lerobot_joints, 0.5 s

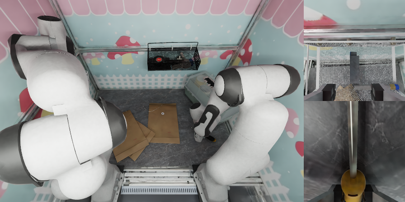R joints 19 17 -20 -162 -44 152 34, 260 -348 15, -30 -41 -86, 80 -60 1, 23. L joints 56 -31 -30 -129 0 110 -15, 398 494 455, -1 30 -95, 100 -2 -2, 43. Camera -127 37 887, 63 0 -78, 0 -100 -1
{"right_j1.pos": 19.2, "right_j2.pos": 16.5, "right_j3.pos": -19.8, "right_j4.pos": -161.8, "right_j5.pos": -43.6, "right_j6.pos": 151.7, "right_j7.pos": 34.2, "right_grip.pos": 29, "left_j1.pos": 56.0, "left_j2.pos": -30.9, "left_j3.pos": -30.5, "left_j4.pos": -129.1, "left_j5.pos": 0.3, "left_j6.pos": 110.0, "left_j7.pos": -15.2, "left_grip.pos": 56}

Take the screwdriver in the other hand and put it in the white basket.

{"right_j1.pos": 20.2, "right_j2.pos": 0.2, "right_j3.pos": -15.6, "right_j4.pos": -165.5, "right_j5.pos": -33.7, "right_j6.pos": 139.1, "right_j7.pos": 27.7, "right_grip.pos": 0, "left_j1.pos": 47.7, "left_j2.pos": -35.8, "left_j3.pos": -26.0, "left_j4.pos": -133.0, "left_j5.pos": -9.3, "left_j6.pos": 110.5, "left_j7.pos": -3.5, "left_grip.pos": 55}
